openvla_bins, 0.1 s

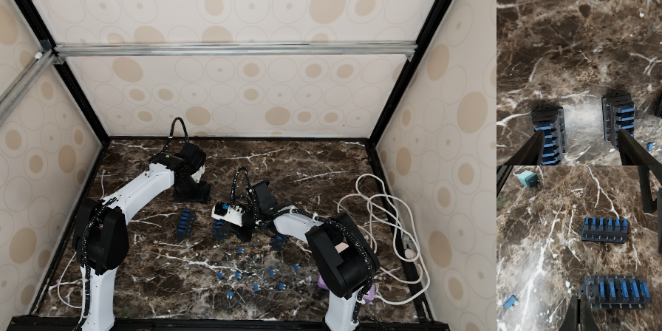R -77 201 913, -80 35 49, 6 -77 64, 4. L -168 115 977, 16 47 87, 97 7 -22, 70. Camera 929, -1 -62 -79

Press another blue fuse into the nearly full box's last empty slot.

128 128 129 128 129 129 0 140 131 134 117 133 121 189
